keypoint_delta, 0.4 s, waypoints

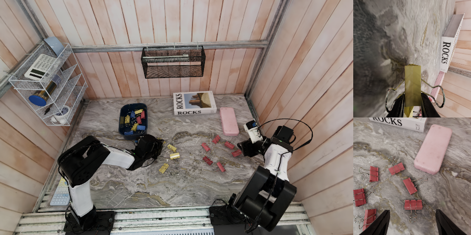R 315 722 434, -28 71 65, 93 2 38, 62. L -98 823 497, 41 56 72, 24 -83 50, 20. Camera 857, -1 77 64, 100 2 0

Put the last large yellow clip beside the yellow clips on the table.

R500500500504500502496500498 L502506500499502498507481513
